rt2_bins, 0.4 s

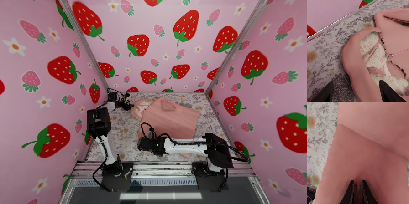R 142 109 77, 34 32 -88, 2 -94 -34, 14. L 513 281 93, 54 -60 -59, -73 -68 2, 73. Camera -52 63 799, 64 0 -77, -1 -100 0

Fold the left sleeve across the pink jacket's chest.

0 144 119 137 153 178 131 255 128 128 128 128 128 128 58
